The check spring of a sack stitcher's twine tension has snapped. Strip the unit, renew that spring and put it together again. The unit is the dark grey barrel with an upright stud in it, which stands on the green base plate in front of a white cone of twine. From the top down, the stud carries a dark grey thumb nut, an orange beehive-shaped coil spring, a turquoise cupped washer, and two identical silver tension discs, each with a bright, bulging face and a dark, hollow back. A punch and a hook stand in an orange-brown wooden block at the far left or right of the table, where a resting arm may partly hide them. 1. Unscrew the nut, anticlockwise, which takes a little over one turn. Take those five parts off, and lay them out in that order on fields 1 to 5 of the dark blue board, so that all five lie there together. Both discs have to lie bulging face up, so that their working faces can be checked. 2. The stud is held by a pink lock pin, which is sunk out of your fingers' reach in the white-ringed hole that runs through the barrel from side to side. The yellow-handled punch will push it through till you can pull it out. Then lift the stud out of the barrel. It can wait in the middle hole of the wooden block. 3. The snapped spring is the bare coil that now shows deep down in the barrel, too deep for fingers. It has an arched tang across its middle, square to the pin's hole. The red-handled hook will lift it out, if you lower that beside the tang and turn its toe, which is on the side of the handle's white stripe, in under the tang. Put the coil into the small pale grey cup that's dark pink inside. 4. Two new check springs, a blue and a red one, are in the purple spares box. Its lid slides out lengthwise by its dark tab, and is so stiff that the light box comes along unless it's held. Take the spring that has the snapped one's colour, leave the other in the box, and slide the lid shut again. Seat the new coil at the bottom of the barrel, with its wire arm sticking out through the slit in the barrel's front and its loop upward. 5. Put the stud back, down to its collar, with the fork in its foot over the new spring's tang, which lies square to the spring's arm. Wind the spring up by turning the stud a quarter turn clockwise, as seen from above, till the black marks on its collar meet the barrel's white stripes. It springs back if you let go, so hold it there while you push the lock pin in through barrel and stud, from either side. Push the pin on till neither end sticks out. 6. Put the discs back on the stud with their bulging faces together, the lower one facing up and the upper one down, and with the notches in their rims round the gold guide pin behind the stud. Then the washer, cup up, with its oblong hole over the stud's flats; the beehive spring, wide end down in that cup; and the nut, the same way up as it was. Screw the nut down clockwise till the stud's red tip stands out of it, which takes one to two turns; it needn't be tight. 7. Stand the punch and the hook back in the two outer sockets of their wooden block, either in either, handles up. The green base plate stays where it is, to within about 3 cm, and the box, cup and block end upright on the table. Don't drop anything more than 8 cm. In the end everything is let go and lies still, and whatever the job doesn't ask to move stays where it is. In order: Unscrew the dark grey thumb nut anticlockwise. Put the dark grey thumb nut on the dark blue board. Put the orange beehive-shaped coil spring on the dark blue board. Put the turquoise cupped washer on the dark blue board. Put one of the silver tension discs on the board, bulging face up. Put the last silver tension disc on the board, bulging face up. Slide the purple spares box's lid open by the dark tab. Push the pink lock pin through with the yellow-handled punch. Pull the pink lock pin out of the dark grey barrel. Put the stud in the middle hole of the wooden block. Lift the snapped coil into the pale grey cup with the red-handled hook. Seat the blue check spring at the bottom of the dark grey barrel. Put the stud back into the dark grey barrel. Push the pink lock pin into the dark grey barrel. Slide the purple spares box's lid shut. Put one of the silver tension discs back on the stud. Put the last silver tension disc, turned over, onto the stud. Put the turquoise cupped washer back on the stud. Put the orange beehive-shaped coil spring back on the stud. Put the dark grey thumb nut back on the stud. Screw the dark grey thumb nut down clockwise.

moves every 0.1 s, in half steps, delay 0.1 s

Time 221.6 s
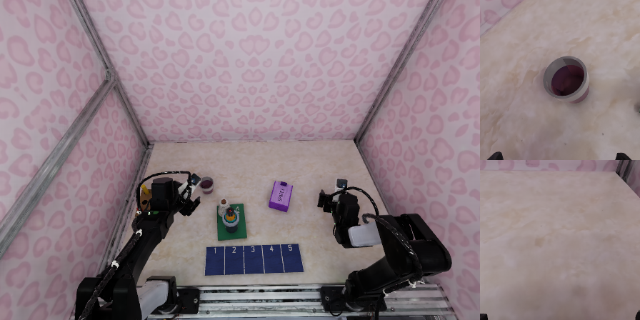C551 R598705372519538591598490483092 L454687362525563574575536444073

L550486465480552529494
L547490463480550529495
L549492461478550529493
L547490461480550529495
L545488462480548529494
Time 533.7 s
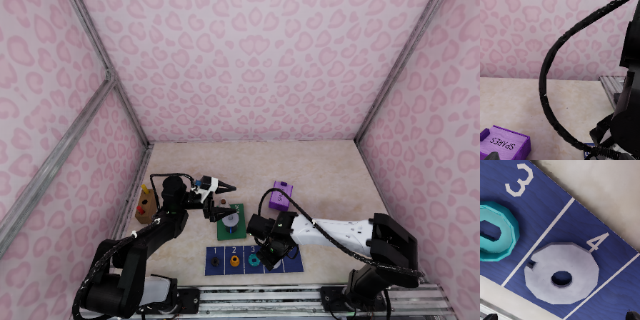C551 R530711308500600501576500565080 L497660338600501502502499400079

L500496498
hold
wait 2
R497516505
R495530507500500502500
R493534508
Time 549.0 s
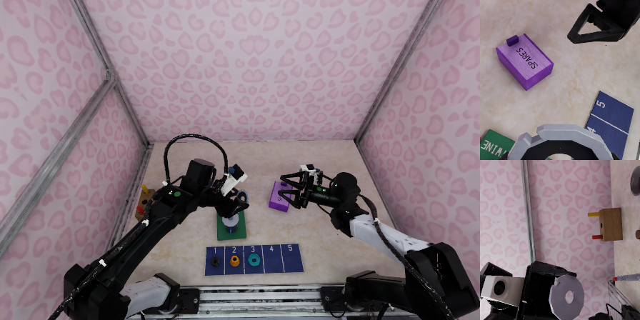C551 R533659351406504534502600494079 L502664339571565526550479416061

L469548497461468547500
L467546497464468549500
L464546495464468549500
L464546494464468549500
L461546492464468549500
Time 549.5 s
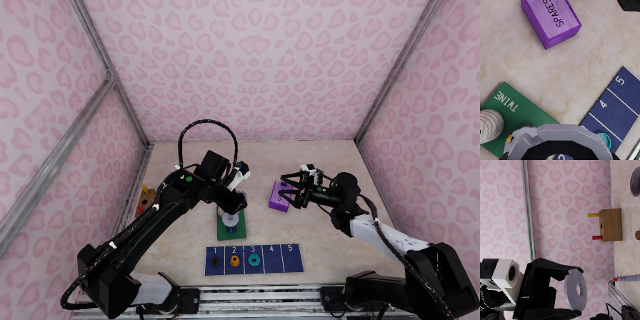C551 R533659351406504534502600494079 L500667341550583524567481428061

L461546490464468549500
L461544488464468549500
L460544486464468549500
L460544484464468551500
L464538483470476539500
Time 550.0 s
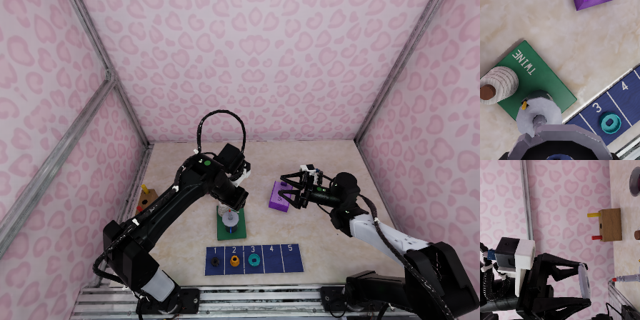C551 R533659351406504534502600493079 L496671342522597513583489445061

L465536481473478535500
L467532481476482532500
L472530484478482531500
L478532484481486527500
L478532484484490522500
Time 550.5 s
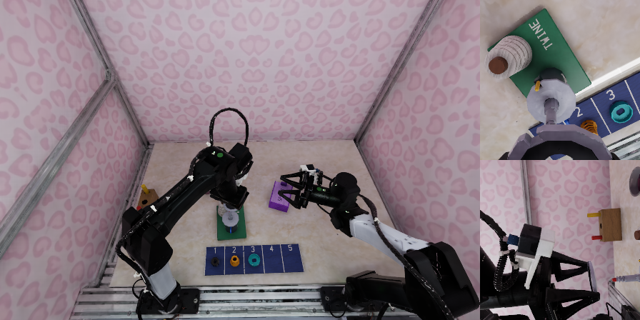C551 R533659351406504534502600493079 L493675342507600505589496454061

L481528486487494517500
L485528487488496513500
L487526486488496513500
L487526486488496513500
L487526486488496513500
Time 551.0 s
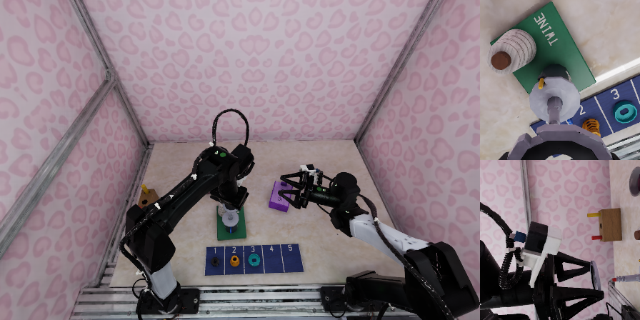C551 R533659351406504534502600493079 L493676342505600505590497456061

L487526486488498513500
L487526486488498513500
L487526486488498513500
L487524488490498510500
L490516490493500508500
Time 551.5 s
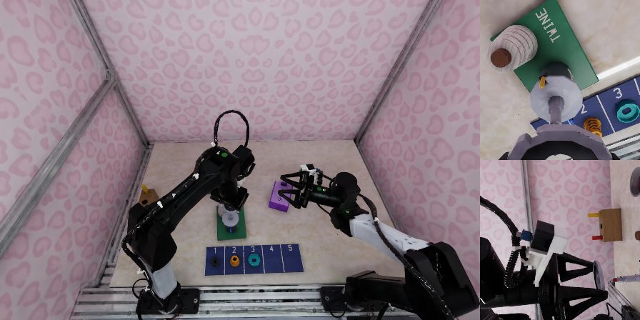C551 R533659351406504534502600494079 L492678341502600502590499457061

L492506493
L497502497
hold
hold
hold
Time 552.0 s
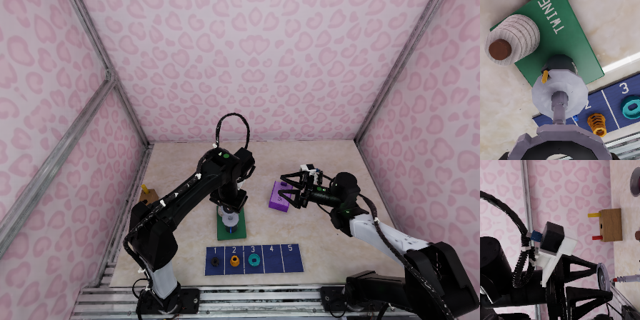C551 R533659351406504534502600494079 L491679340500600500590500457061

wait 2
L498504502
L499510504
L499508504
L502508508
L502508510505498495500
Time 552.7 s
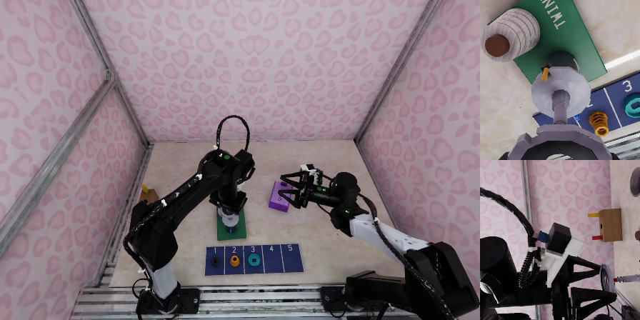C551 R533659351406504534502600494079 L490681339498600498590501457061

L502510508
L502508508505500497500
L506498509505500495500
L504492509507500494500
L504492509505500495500
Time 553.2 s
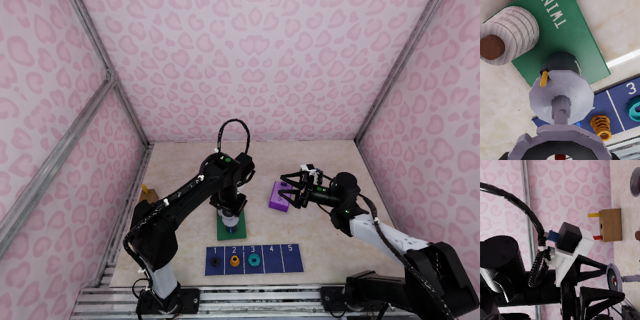C551 R533659351406504534502600494079 L490684339498600498590501457061

L504492507505500495500
L504490507505500495500
L504490507505500495500
L503492505505500495500
L503492503
L502492502
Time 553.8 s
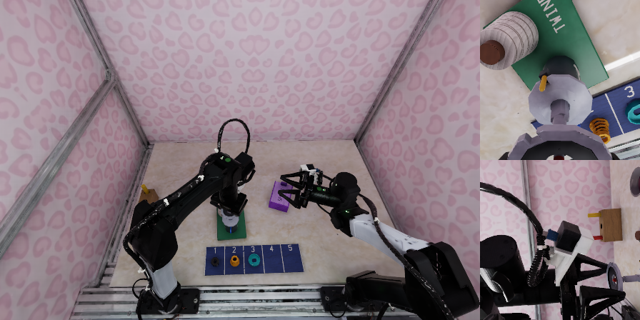C551 R533659351406504534502600494079 L491684340499600499590500457061

L500494500
hold
hold
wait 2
L500508500
L500516502
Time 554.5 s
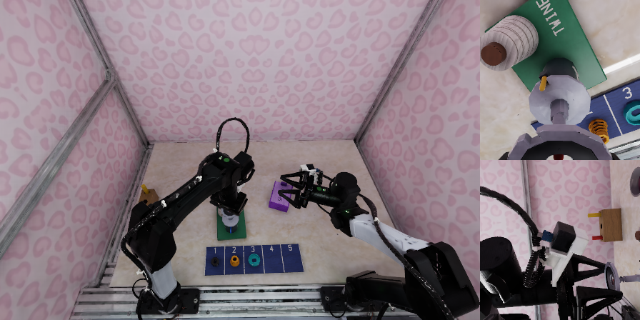C551 R533659351406504534502600494079 L491683340500600500590500457061

L500522502
L501526504
L504532507
L504536509503500497500
L504536509
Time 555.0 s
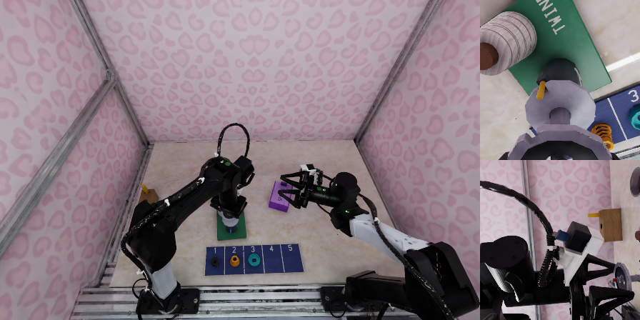C551 R533659351406504534502600494079 L490689339499600499590500457061

L504532509
L506524511505498497500
L504518509
L501518506
L501514506
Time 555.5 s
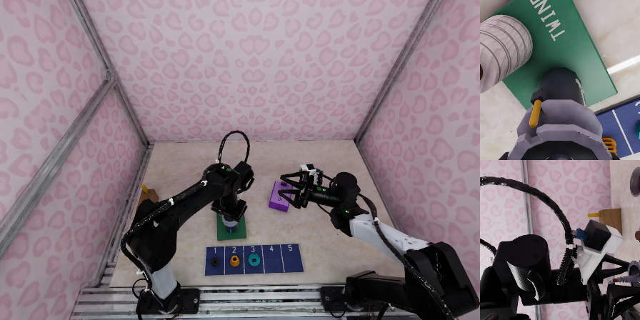C551 R533659351406504534502600494079 L491695339500600500590500457061

L501512504
L500514502
L500512502500498500500
L500508502
L500504502
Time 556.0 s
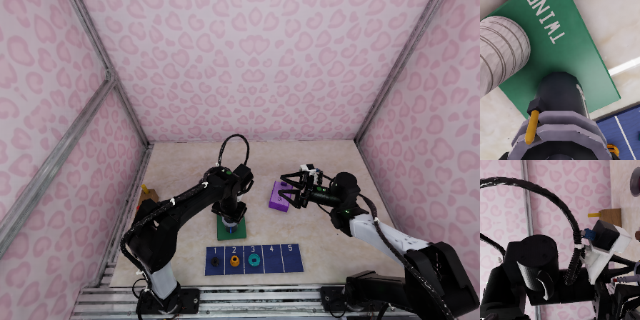C551 R533659351406504534502600494079 L491698339500600500590500457061

L500504502
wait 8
L500502500498500500515
L500502500498500500515
L500502502500500500510
hold
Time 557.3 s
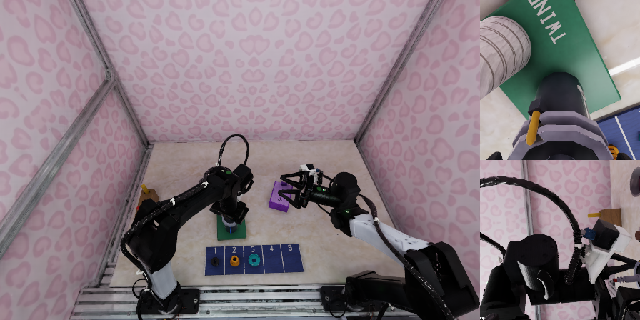C551 R533659351406504534502600494079 L491698340500600500590500457075

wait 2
L497474497498500502500
L494446491497500503500
L497422497
L497412497500500500500
L501414484
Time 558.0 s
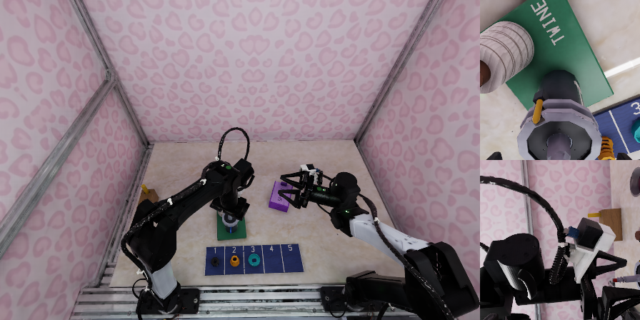C551 R533659351406504534502600494079 L492690341501600502590500457075

L501420469495504503500
L516436443495504505500
L529456424493506506500
L530472420493504506500
L527496429495502503495
